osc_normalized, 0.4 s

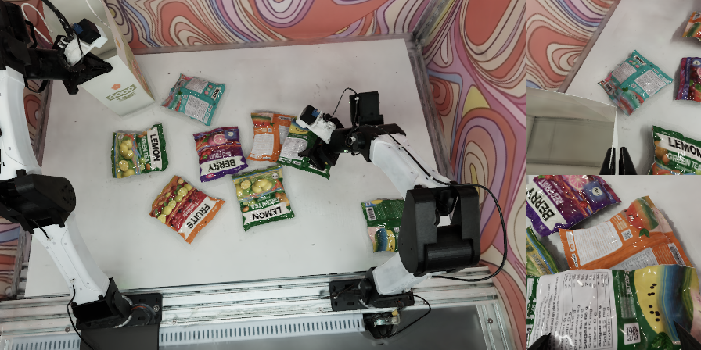R 374 -177 87, 29 66 -69, 87 -48 -10, 80. L 519 277 249, 41 -60 -69, -89 -44 -15, 3. Camera 31 -43 890, 31 -2 -95, -7 -100 0

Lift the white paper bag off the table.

[-0.288, -0.071, -0.007, 0.001, 0.006, 0.000, -0.65, 0.003, 0.000, -0.002, 0.000, 0.000, 0.000, 1.00]
